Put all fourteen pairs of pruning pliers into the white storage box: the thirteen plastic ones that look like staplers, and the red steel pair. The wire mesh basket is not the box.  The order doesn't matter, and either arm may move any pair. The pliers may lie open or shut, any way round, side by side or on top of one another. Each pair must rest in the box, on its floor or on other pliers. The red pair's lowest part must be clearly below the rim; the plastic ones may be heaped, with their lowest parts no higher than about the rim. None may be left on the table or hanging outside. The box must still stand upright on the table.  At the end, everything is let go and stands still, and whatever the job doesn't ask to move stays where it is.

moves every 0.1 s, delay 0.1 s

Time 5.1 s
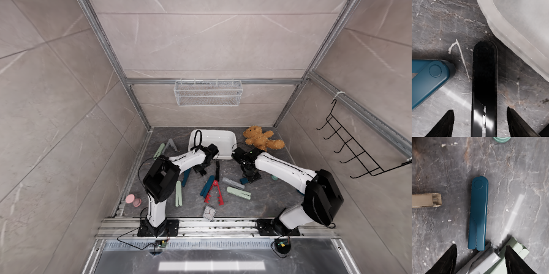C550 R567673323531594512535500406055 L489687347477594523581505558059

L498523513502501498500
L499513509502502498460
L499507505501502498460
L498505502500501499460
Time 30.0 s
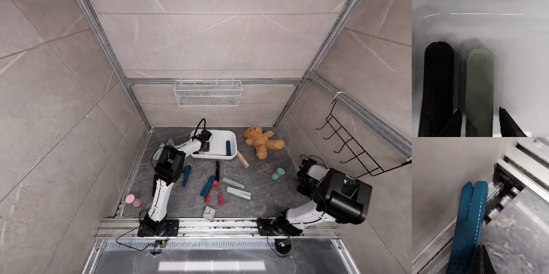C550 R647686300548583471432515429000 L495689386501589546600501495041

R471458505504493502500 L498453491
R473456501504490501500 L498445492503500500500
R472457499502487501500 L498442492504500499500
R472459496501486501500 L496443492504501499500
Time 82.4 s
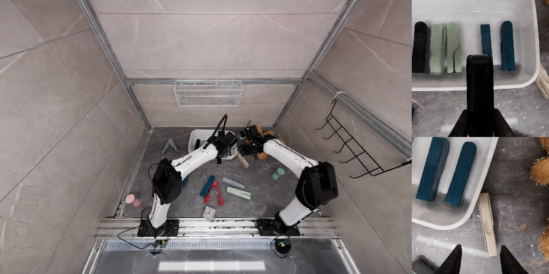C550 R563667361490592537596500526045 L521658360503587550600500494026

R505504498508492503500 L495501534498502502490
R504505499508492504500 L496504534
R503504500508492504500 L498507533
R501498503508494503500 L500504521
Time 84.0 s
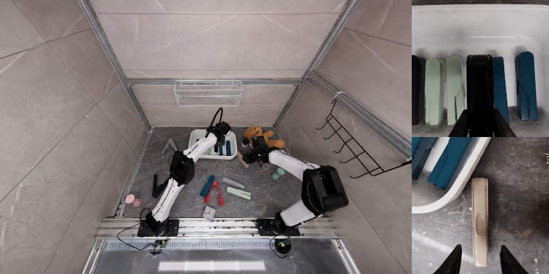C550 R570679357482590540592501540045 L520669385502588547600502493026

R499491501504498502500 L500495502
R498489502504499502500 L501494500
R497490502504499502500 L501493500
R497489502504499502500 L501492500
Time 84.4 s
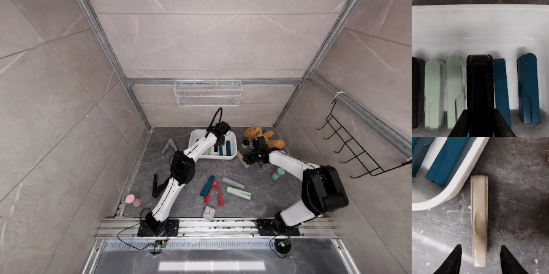C550 R570679357482590540592501540045 L519670386501588547600502493026

R497490502504499502500 L501492500
R498491502504499502500 L501493500
R498495501503500502500 L500497499
hold
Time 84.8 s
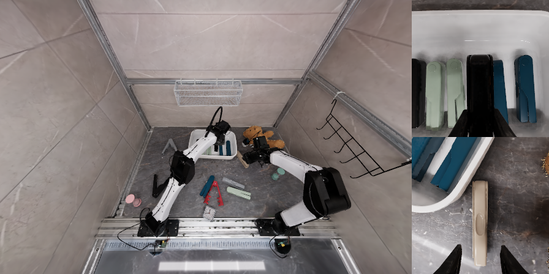C550 R569677358480588543591501541045 L520668386502588548600501493026

hold
hold
hold
hold
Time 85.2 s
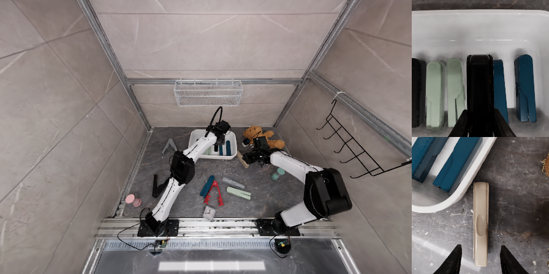C550 R569677358480588544591501541045 L520668386502588547600502493026

hold
R498510504 L499512504
R495518510 L499523509
R493528515 L499535514501501500490
R491537517 L501541519502502499490
R492537518 L502545518502502499490
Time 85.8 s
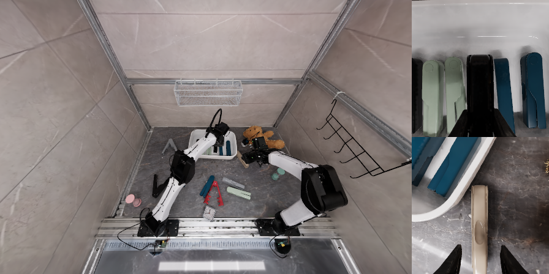C550 R568683361480588543592501540045 L518676387501589546600503492026

R491532518 L505542517503502498490
R491524516 L507531514503502497490
R492517514 L508521513504501497490
R493509511501500499460 L507509512504501497514
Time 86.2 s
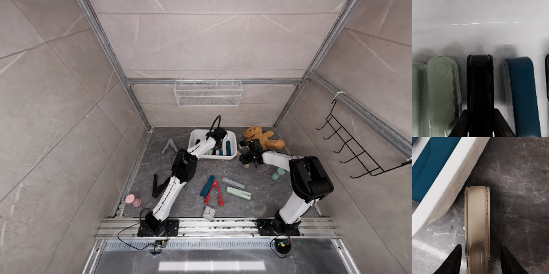C550 R567692365480588542592502540045 L518689389501589545599503491026

R495505508501500499460 L505503509504500498511
R495502506501500499475 L503502507503500498510
R496502506501500499475 L502502505
R496503506500500499475 L501503504
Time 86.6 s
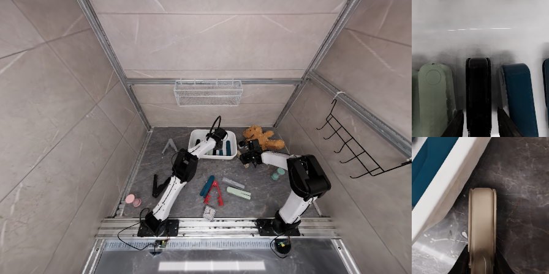C550 R567692365479588543592502540026 L519689391503588547599502490036

R497503505 L501503503
R503493504 L500492500
R511484501 L499481495
R516474499 L499468491
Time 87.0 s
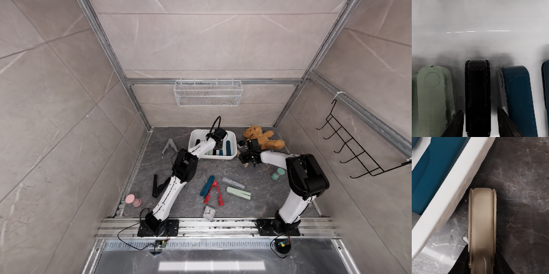C550 R566692366480588542592502540026 L519689391503588547600502490036

R519465497 L499455487
R518460498501497500490 L500443481
R513460497502493500490 L501432478503498498500
R508466495500490500490 L503430472504497497500
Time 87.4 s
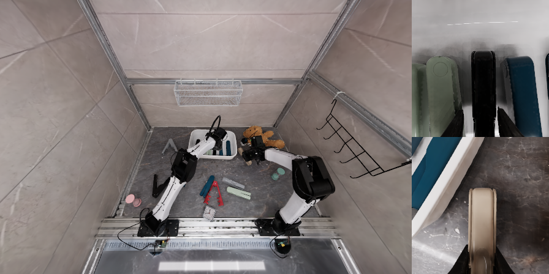C550 R571682368480588544591500541026 L518681388502589546600502491036

R505471493499489500490 L504438464503496498500
R504472492499488501490 L502454457502495500500
R503470492499488501490 L500465455501494501500
R502468493500488501490 L498471454501493501500
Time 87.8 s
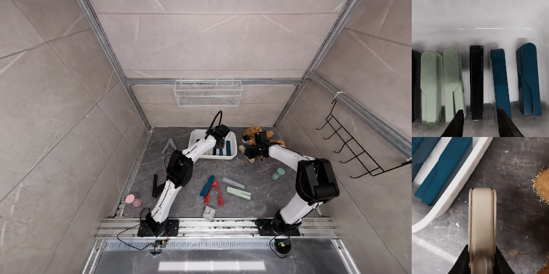C550 R573677368477588540587501549026 L519671376502589546600502493036

R501467493500488501490 L499471455502493500500
R500468492500487501490 L499471455503493499500
R499468491500487501490 L499472455504492499500
R497469492500487502490 L499475455504492499500
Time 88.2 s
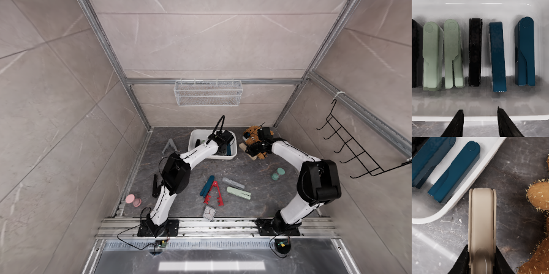C550 R572669368473588538582500557026 L520668362499590545600503496036

R495469492500487502490 L499478456505492499500
R492470492499487502490 L498482457504492499500
R489473491499486502490 L498483457504491499500
R482476492498484501490 L498484458505491498500
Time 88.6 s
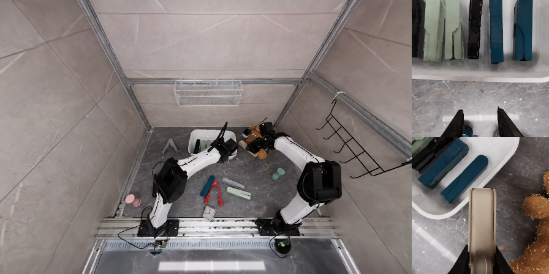C550 R571661370469587537575499566026 L521668348497589545600503501036

R476480492497482501490 L497486457505491499500
R466485493496479501490 L496488457504491499500
R459490492495476501490 L497489459505491499500
R457496491495475501490 L495491459504491499500
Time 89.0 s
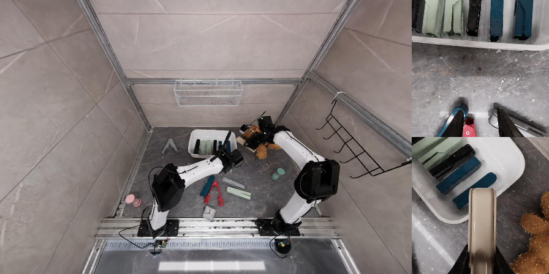C550 R561655372463587532562498579026 L523670334495589545600503505036

R457498491495475501490 L493492458504491500500
R458502490495475501490 L493494458504491500500
R458504491495475501490 L493495458504491500500
R459510491495476501490 L492497459504491500500
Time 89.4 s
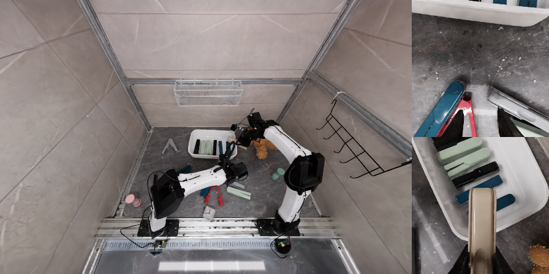C550 R548655373458588523545498590026 L523673322493589545599503510036

R460514491495477501490 L492498460504491500500
R474512489495483501490 L491493474504493499500
R478513489496485502490 L491492477504493499500
R482512490496486502490 L491492479504494500500
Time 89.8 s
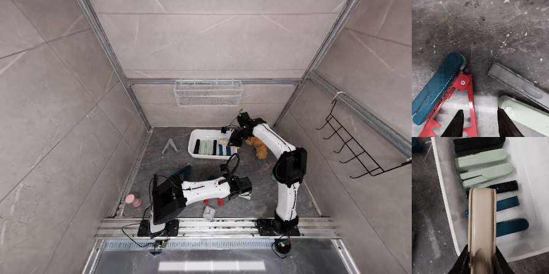C550 R538660374456589513528500596026 L524676312491589545599503514036

R481511493497486502490 L492493478505494500500
R484509493497489502490 L492492482504496501500
R487510490496490502490 L491492485504496501500
R490508490496491502490 L490492489504496502500
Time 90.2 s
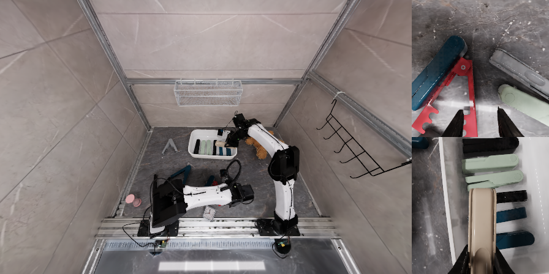C550 R533664374455589509519499598026 L525677306492589545598501517036

R491507492497492502490 L489493488503497502500
R491508491496493502490 L490494487503498503500
R491507491496493502490 L489494489503498503500
R491507492496493502490 L490494490503498503500
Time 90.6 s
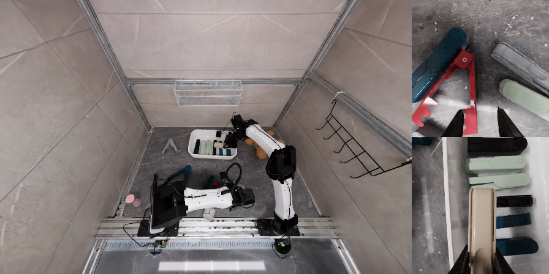C550 R531667375454589507513499599026 L525678302491589545598500519036

R491506492497493502490 L490495490503498503500
R492506491496494502490 L489495491503499504500
R494504491496495502490 L489494493503499504500
R496502491496496503490 L489494495503499504500
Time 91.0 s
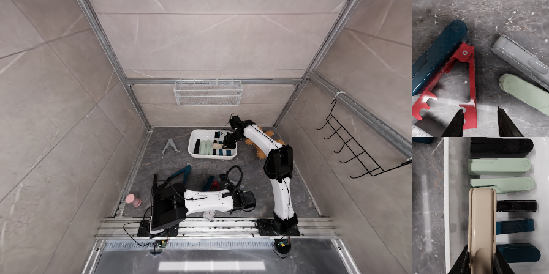C550 R530668375454589506510499599026 L525679300492589545598499520036

R497500491496497503490 L489493497503499504500
R498499491496497503490 L489493498503499504500
R498499492496497502490 L488493498503500505500
R498500492496497502490 L488493498503500505500
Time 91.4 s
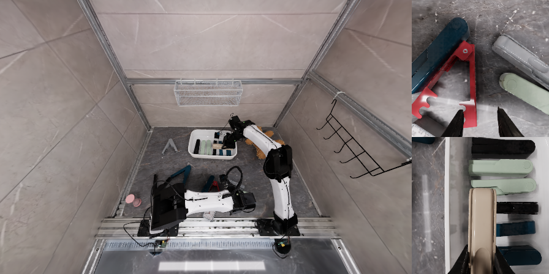C550 R529668374453588504509500600026 L525679300491588546598500521036

R499500493497498502490 L490494498503500504500
R500501494497499501490 L493494500502500502500
R501501496 L496495501
R502502497 L499495501
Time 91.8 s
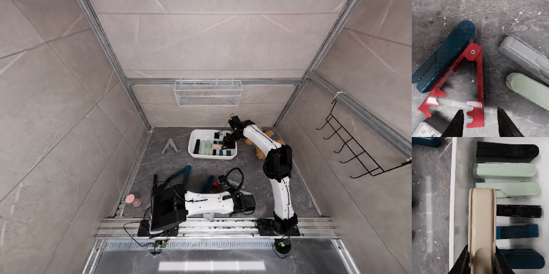C550 R528668373452588502507502600026 L522678300487587547598503521036

R502502499 L501495501
R501501500 L501497500
hold
hold
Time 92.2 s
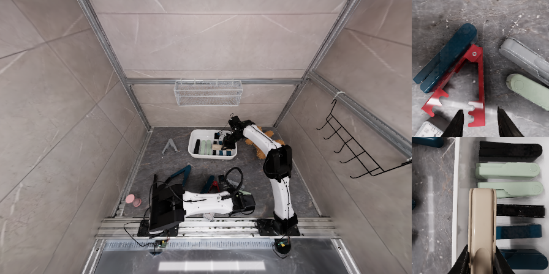C550 R528668372452588501507503600026 L522677300488587548598502521036

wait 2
R504508500 L501510505
R507515500500499500490 L500519509
R507523500 L500528514500499500500
R504524503502498500490 L501534519
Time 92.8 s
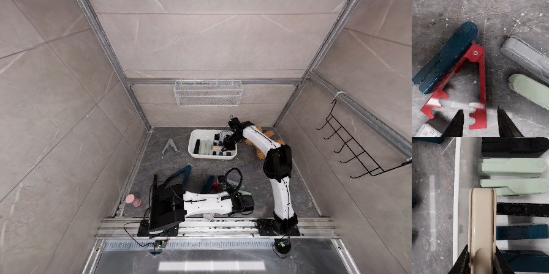C550 R530673371453588498506505600026 L521680300488587548598502521036

R501521506503498501490 L502536521
R499518506504498501490 L502539519
R499515506503499501490 L503533515
R499513504503499501490 L505526512
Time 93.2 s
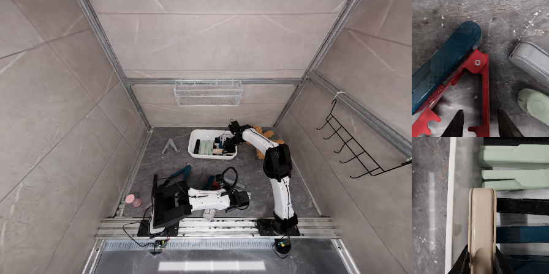C550 R530679371453588498505505600026 L520689306488587548597502523036

R499508505503499501514 L505518509500502500464
R500505504502500501511 L504515506499501500464
R500501504502500501510 L502513505499501501485
R500502502 L500515502498501502500
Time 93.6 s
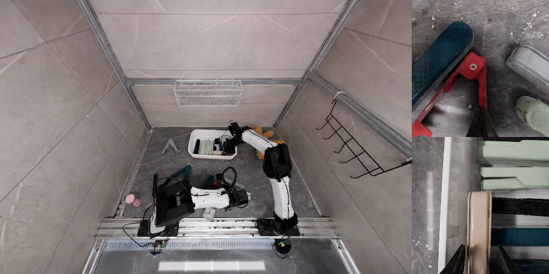C550 R530680372453588499505503600036 L521689307490586549598499522000

R500502502 L499515501498501502500
R501502501 L499515501498500503500
R503492501 L498502501497500503500
R506484500 L498490500497500503500
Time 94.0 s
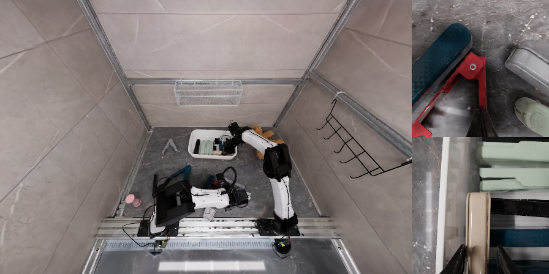C550 R530681372453588500505503600036 L521689308489586550598500521000

R508472499 L498476499496502502500
R510462499 L498462500497504501500
R511456495 L499450504498508500500
R513454488 L499441509499510498500
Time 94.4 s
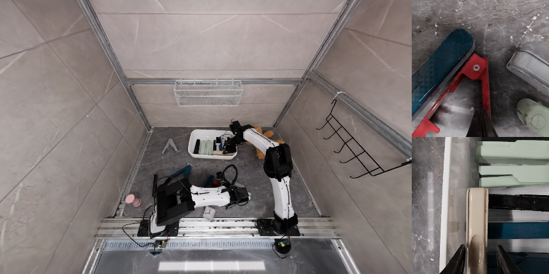C550 R533676373453588499505504600036 L520685309487587548598504519000

R516456479502501501500 L497438515500513497500
R517457473502502501500 L496442519500515498500
R518466468502502501506 L493449523500517499500
R517474468502503501506 L493453526500519499500
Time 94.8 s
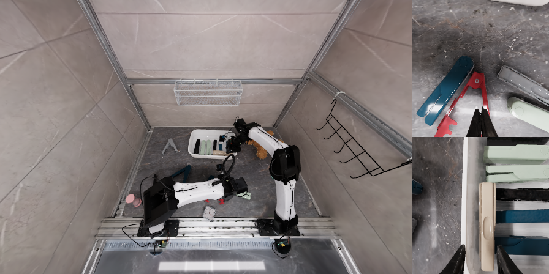C550 R539667364453588499507505600040 L518671316494587548600504506000

R517483467502503501507 L493457530500520498500
R516487470503504501500 L495458533500521497500
R515488473504504501500 L497461535501522496500
R514488475505505501500 L500463537502523494500
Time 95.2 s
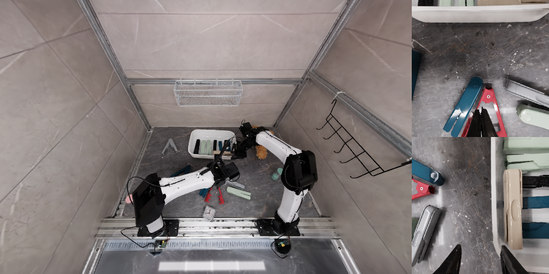C550 R544667353453588498509507599045 L512665326497589546599507493000

R513490475505505501505 L501465538502524493500
R514492474505505501505 L502465540503525493500
R514493475505505501506 L504464541504525492500
R514494475504506501500 L505464542505526492500
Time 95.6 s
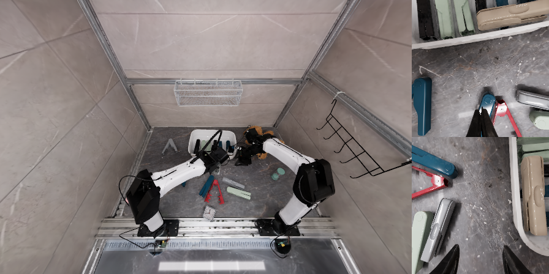C550 R549667341453588501512506599052 L506661340506590542596506473000

R514495475504506501500 L505465542505526492500
R514496475504506500500 L505468542505526493500
R514497475504506500500 L505473542504526494500
R515498475504506500500 L505476541503526495500
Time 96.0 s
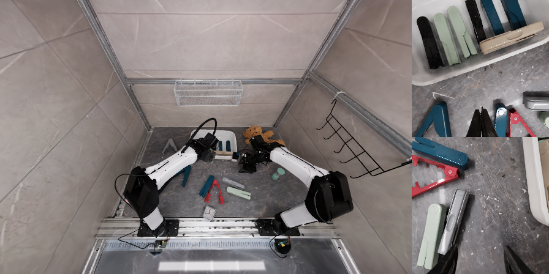C550 R553669331452588503517505598053 L502656354517590541589504455000

R516499475504506500500 L503478540503526495500
R516501474504506500500 L501479538502526495500
R515501475503505499500 L500483537502525495500
R515503474503505499500 L499486536502525496500
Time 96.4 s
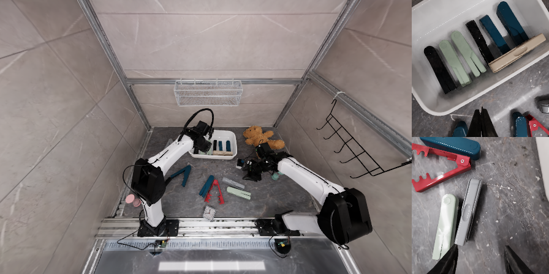C550 R558670321452588506521504598053 L499654369526589537579502439000

R515504475503505499500 L499492534502525496500
R516506473502506499500 L499495533501524496500
R516506474502505499500 L499501532501523496500
R516507473502505499500 L500504530501523496500
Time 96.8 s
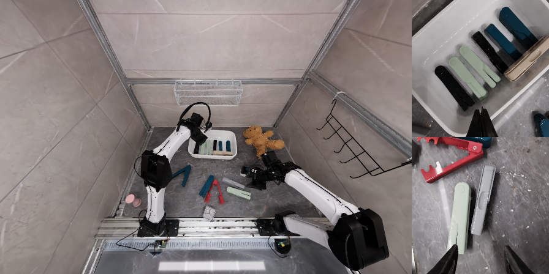C550 R561673313452587509524503597053 L495657381531590532568502427000

R515508474501505499500 L501508524501521496500
R513508475501504499500 L503508518501519495500
R511506479500503499500 L504506513501516495500
R507504486 L507497507502512495500
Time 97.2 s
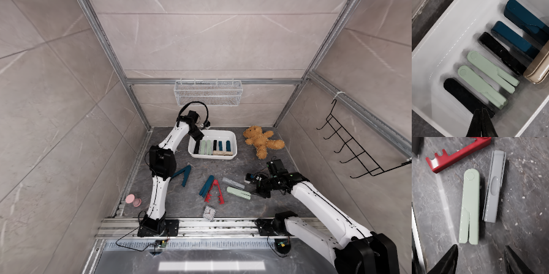C550 R565676306452587512529502596053 L492664389536590525556500417000

R506503488 L508495506503510495500
R505503489 L509494504503509495500
R506503488 L508495507503508494500
R505503489501501499500 L507496507502507495500
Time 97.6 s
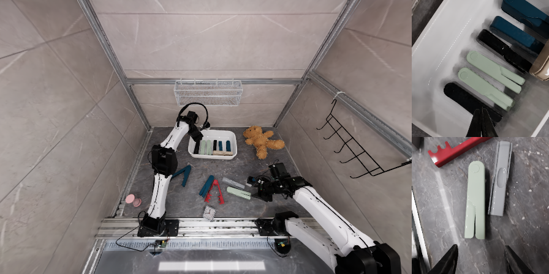C550 R567677303453587513530502595053 L491667391538590522549500413000

R504502490 L506496507502506495500
R504502490 L507494506502505495500
R504502491 L508493504502505495500
R504503491 L507493505502505495500
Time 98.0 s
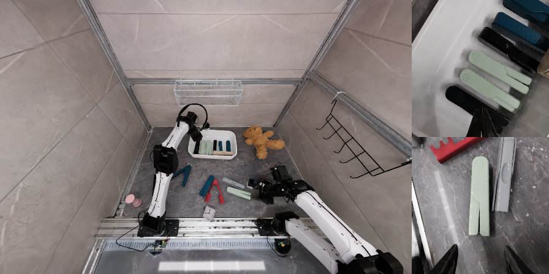C550 R568678301453587514530502595053 L491670393538590521547500412000

R503502493 L508491504502504495500
R502500495 L507490502502503495500
R502499497 L508489500501502495500
R502499497 L508488500502502494500
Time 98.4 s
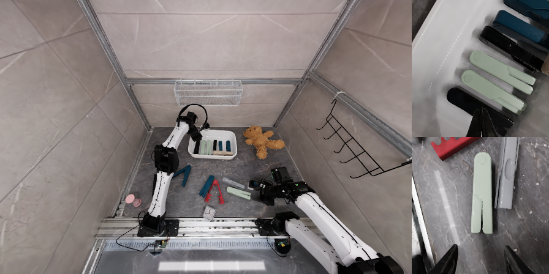C550 R568679300453587513530502595053 L491671393539590520545501411000

R501499497 L509488500502502494500
R501499497 L508488501502502495500
R501499498 L507486502503502495500
R501500498 L506487503503501497500
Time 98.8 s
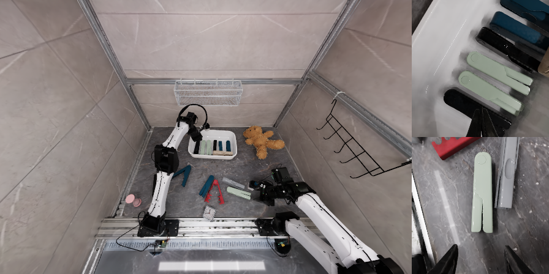C550 R569678299453587513530501595053 L492670393542589519544498410000

L504489503503501498500
L502490503
L501494501
L501497500
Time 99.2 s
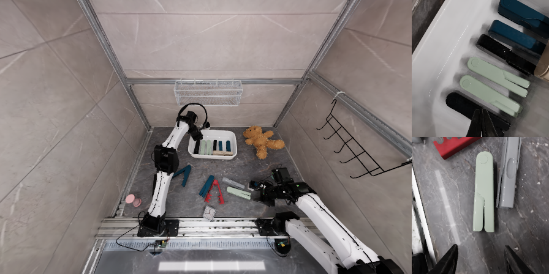C550 R569678299453588513530502595053 L492669393543588520544499410000

L500497500
L500497500
L500497500
L500497500
L500497500
L500498500
L500497500
L500498500
L499498500
R494509502 L499498500
R487517505500501500500 L499498500
R482525508
R480527513502503500500
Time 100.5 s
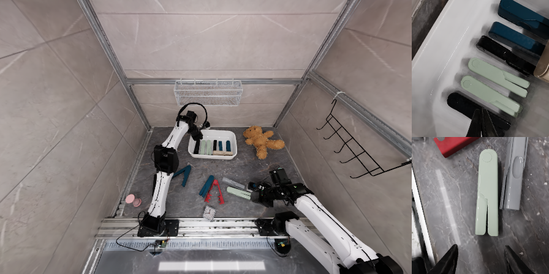C550 R566683298453588511528503596053 L493668394543588521544500410000

R482526517503505500500
R483524520504505500500
R486518519505505501500
R492520510501505499500
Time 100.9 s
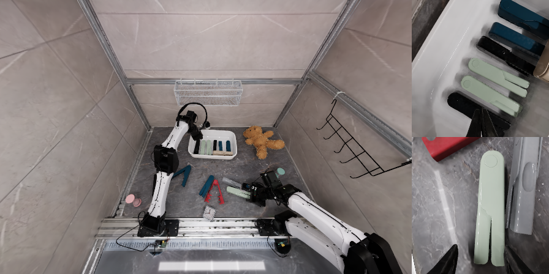C550 R559689303451586516528499596053 L493668394543588521544500410000

R498518500498504498460
R497505506501503499460
R496497510503502501465
R497498507502502500473
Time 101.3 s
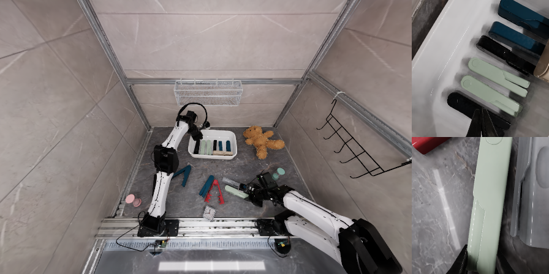C550 R560694301455588512531503595028 L492668394543588521544500410000

R497498506502501501473
R497498506502501501473
R497486505 L502493493499496500514
R498475504 L505486486499493500507
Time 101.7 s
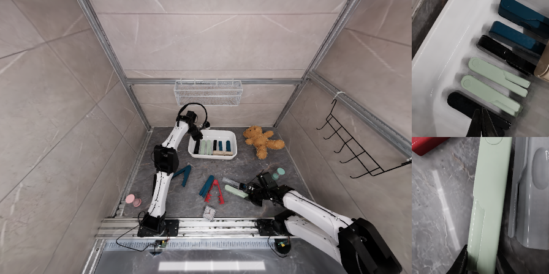C550 R560694301455588513532503595028 L492668393543588521544500410003

R498462505 L507482476500489499506
R498454505 L513479471502487499500
R498457506499499500490 L512483468503486498500
R498461507497498499490 L508487472504484498500
